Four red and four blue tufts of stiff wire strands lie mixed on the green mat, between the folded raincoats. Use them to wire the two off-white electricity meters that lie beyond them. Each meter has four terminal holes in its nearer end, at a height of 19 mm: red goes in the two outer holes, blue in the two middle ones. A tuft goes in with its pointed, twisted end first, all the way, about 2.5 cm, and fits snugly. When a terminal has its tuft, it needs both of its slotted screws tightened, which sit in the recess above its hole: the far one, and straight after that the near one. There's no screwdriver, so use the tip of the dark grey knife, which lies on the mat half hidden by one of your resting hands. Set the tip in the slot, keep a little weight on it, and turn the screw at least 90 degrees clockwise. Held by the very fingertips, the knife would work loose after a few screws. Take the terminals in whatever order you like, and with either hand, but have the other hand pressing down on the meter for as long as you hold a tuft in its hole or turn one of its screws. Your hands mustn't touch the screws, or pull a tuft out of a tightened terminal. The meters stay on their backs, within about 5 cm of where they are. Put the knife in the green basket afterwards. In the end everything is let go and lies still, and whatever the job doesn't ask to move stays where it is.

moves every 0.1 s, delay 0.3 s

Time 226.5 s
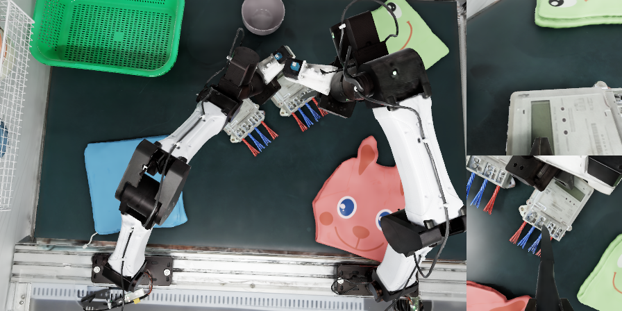C582 R551680311489597522507478597018 L534719336569557544553501415000

R495503502502483496490 L498510495497500502500
R496506502500491497490 L498510495497501502500
R496506502499495498490 L498510495497501502500
R496503501 L498510495497501502500
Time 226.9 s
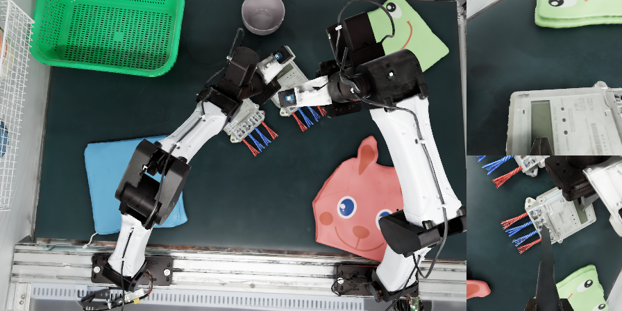C582 R550680311490597522477476594018 L534719336569557544553501415000

R496501501 L497510495497500502500
R496498500 L497510495497500502500
R496497500 L497510495497500502500
R497497499 L497510495497500502500
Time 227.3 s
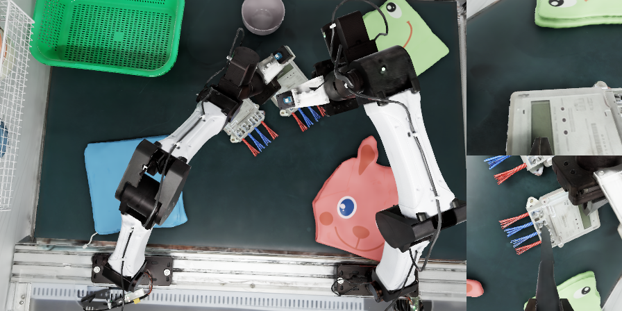C582 R550683312490597520473478594018 L534719336569557544553501415000

R497497499 L497510495497500502500
R497497499 L497510495497500502500
R497497499 L497510495497500502500
R497497499 L498510495497501502500
R498497499 L497510495497500502500
R499497500 L498510495497500502500
R500497500 L497510495497500502500
R500497500 L498510495497500502500
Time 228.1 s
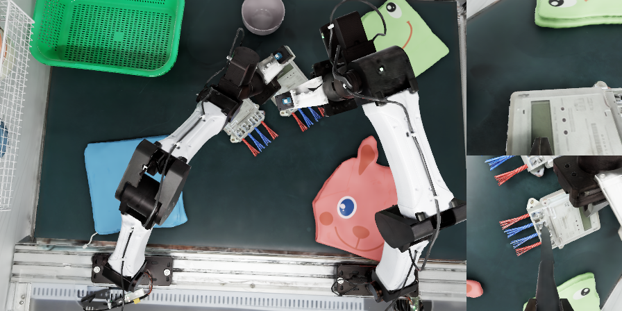C582 R549683311490597520472478593018 L534719336569557544553501415000

R500497500 L498510495497501502500
R500497500 L497510495497501502500
R500498500 L498510495497501502500
L497510495497500502500
L497510496497500502500
R501500501 L497510495497500502500
R501501501 L497510495497500502500
R501502502499501500490 L497510495497500502500
R501503502 L497510495497500502500
R501505502 L498510495497500502500
R501510502 L497510495497500502500
R501512501497501499490 L498510495497501502500
R502512500496501499490 L498510495497501502500
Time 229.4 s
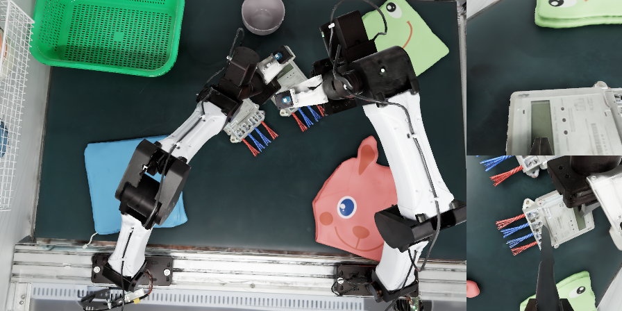C582 R548682312490597523473475593018 L534719336569557544553501415000

R502512500496501499490 L498510495497500502500
R502512500496501499490 L497510495497500502500
R502511501497501499490 L497510495497500502500
R502510501497501499490 L497510495497500502500
R502509501 L497510495497500502500
R501507500 L497510495497500502500
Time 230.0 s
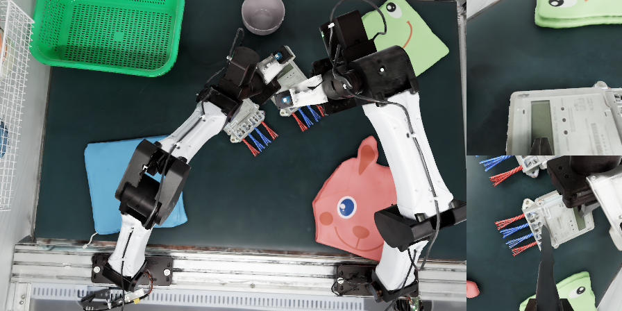C582 R548682313490597522472476593018 L534719336569557544553501415000

R501503500 L498510495497501502500
R501500499 L497510495497501502500
L498510495497500502500
L497510495497500502500
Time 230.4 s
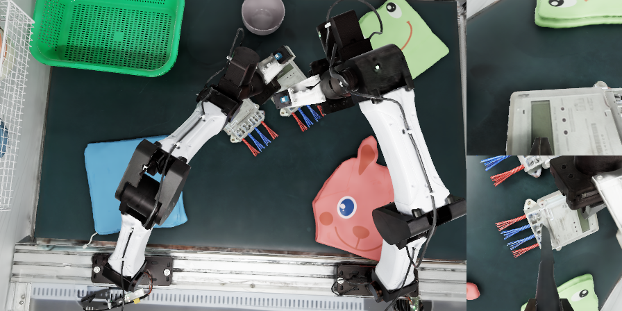C582 R548684313490597521473478594018 L534719336569557544553501415000

L497510495497500502500
R500499498 L497510495497500502500
R501498497 L497510495497500502500
R501498497 L497510495497500502500
R502498497 L497510495497501502500
R501498497 L498510495497501502500
R501498497 L498510495497500502500
R501498497 L497510495497500502500
R501498497 L497510495497500502500
R501498497 L497510495497500502500
R501498497 L498510495497500502500
R501498497 L497510495497500502500
R501498497 L497510495497500502500
R501498497 L498510495497501502500
R501498497 L498510495497501502500
R501498497 L497510495497500502500
R501498497 L497510495497500502500
R501498498 L497510495497500502500
R500498499 L497510495497500502500
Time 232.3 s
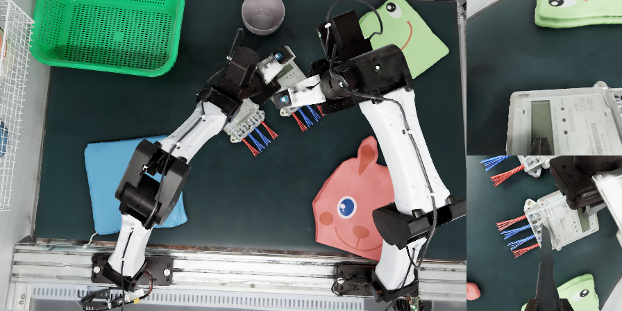C582 R548684313491597520473478594018 L534719336569557544553501415000

R500499499 L497510495497500502500
L497510495497500502500
L498510495497501502500
R499499501 L498510495497501502500
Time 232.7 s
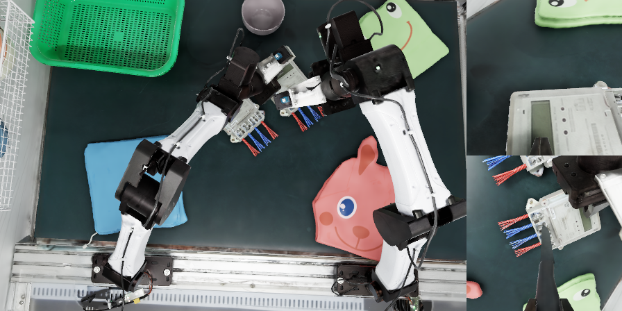C582 R549684312491598520473479594018 L534719336569557544553501415000

R499499502 L498510495497500502500
R499499502 L497510496497500502500
R499498503 L497510495497500502500
R499498503 L497510495497500502500
R499499504 L497510495497500502500
R499500504 L498510495497500502500
R499501505 L498510495497501502500
R499503506 L497510495497501502500
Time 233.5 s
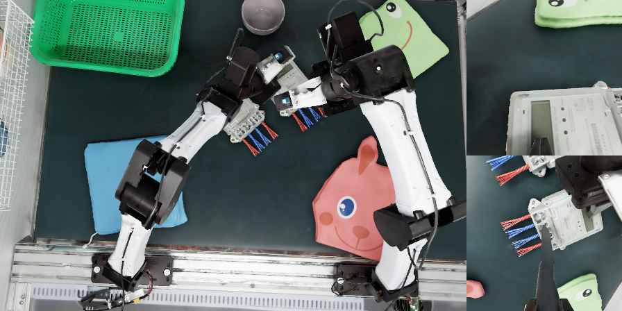C582 R549684311491598519473479594018 L534719336569557544553501415000

R499503506 L497510495497500502500
R499503506 L497510495497500502500
R499503506 L497510495497500502500
R499503506 L497510495497500502500
R499502505 L497510495497500502500
R499503505 L497510495497500502500
R499503504 L498510495497500502500
R499503503 L498510495497501502500
R499503502 L498510495497501502500
R499503502 L497510495497500502500
R499503502 L497510495497500502500
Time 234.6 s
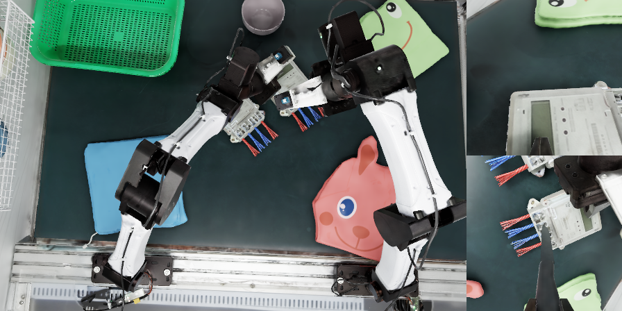C582 R549684312491598520473479594018 L534719336569557544553501415000

R499502502 L497510495497500502500
L497510495497500502500
L497510495497500502500
L497510495497500502500
L498510495497501502500
